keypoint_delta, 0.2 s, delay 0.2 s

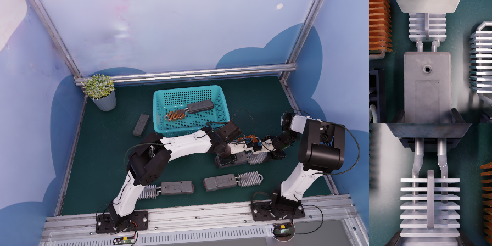R 329 913 449, -42 90 -7, -18 -1 98, 53. L 178 871 421, 46 88 9, 18 0 -98, 45. Camera 936, -2 82 57, 100 3 0

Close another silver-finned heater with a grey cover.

R500500500498499517505500484 L494521499487505507492507478
